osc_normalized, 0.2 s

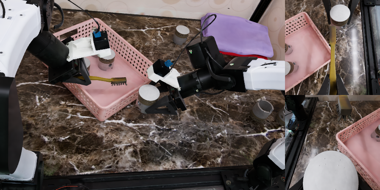R 193 7 131, -2 82 -57, 100 1 -2, 55. L 203 175 199, 5 -64 -77, -100 -6 -1, 10. Camera -251 195 703, 61 -23 -76, -13 -97 19

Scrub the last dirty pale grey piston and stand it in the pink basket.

[0.002, 0.001, 0.002, 0.004, -0.003, 0.001, 0.69, 0.007, 0.002, 0.004, -0.001, 0.003, 0.006, 1.00]
